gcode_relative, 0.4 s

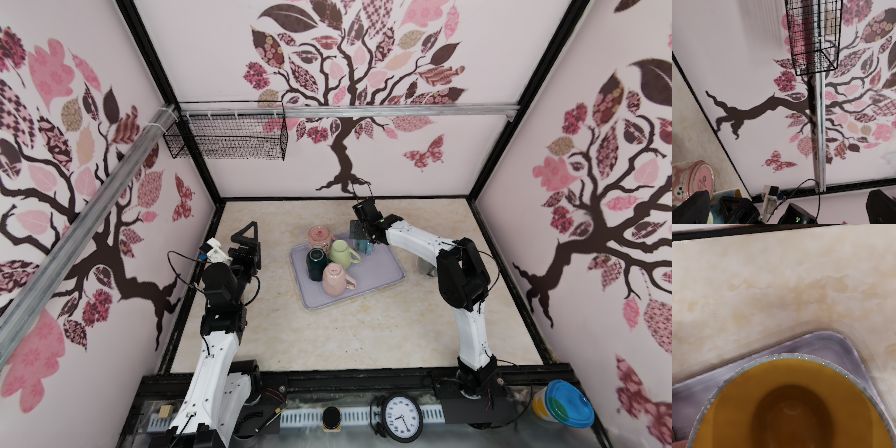R 487 -59 97, 64 1 -77, -4 -100 -4, 86. L 323 283 286, 98 -19 3, -6 -15 99, 93. Camera -138 75 877, 64 -2 -76, -3 -100 0

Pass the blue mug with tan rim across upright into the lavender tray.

T1 G91 G1 X0.4 Y-1.6 Z0.3 A-0.1 B0.0 C-0.1 S67.2
T2 G91 G1 X-0.3 Y0.5 Z-0.4 A0.1 B0.0 C0.1 S93.6
